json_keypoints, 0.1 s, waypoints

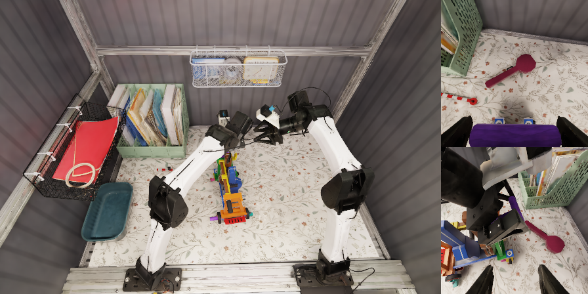R 438 -88 289, 11 86 -51, 99 -13 0, 46. L 454 38 238, 67 10 -73, 14 -99 0, 88. Camera -107 67 894, 63 -1 -78, -2 -100 0
{"right": {"points": [424.2, -190.9, 349.3, 404.8, -84.0, 288.7, 470.4, -92.6, 288.5]}, "left": {"points": [373.1, 26.7, 326.0, 461.4, -15.4, 238.0, 446.8, 91.8, 238.5]}}

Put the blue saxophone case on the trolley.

{"right": {"points": [424.0, -191.0, 349.2, 404.1, -84.1, 288.6, 469.7, -92.6, 288.2]}, "left": {"points": [373.5, 27.9, 325.6, 460.9, -16.3, 237.5, 447.7, 91.5, 237.3]}}
